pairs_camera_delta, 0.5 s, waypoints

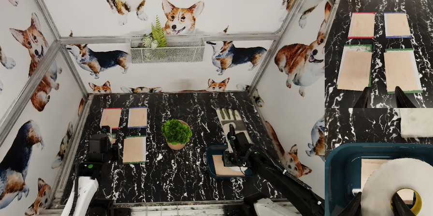R 316 242 833, -1 27 96, 100 -4 2, 45. L -235 180 813, -2 -11 99, 100 -3 2, 41. Camera 894, -1 -64 -77

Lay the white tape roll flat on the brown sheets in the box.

R: position x=-6 y=+42 z=+54 rotation rx=+0.4 ry=+0.5 rz=+1.2 grip=-45 | L: position x=+0 y=+0 z=+0 grip=+1
